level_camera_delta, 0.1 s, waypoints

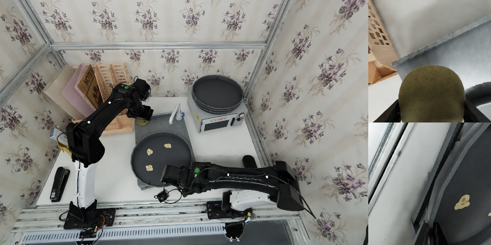R -5 733 257, -23 91 34, -54 -41 73, 5. L -200 682 568, 4 96 27, 98 2 -21, 68. Camera 844, 2 78 62, 100 -2 0

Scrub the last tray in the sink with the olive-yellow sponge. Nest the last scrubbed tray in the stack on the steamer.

R501500499499501500495 L520480450498538498459
